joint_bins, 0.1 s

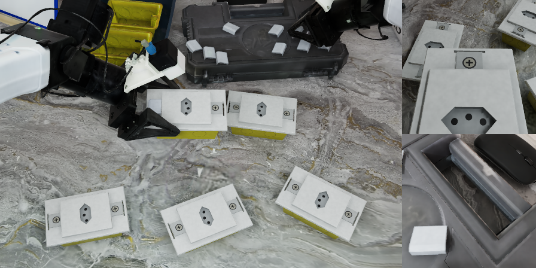R joints 1 135 110 -31 -38 -42, 568 -198 77, 42 62 -66, 81 -59 -3, 39. L joints -21 101 70 -31 50 55, 322 42 139, -1 -82 -57, -100 0 1, 77. Camera -110 3 746, 54 -1 -84, -1 -100 1

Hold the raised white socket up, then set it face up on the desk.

129 124 124 123 126 125 139 128 128 128 128 128 128 103
